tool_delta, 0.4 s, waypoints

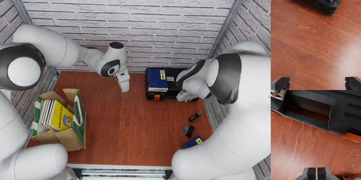R 351 773 553, -15 99 0, 93 14 35, 2. L -76 704 617, 0 100 1, 42 0 -91, 76. Camera 891, 2 78 63, 100 -3 0

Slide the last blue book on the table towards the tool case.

R351528547491503592502 L500500500500500500501
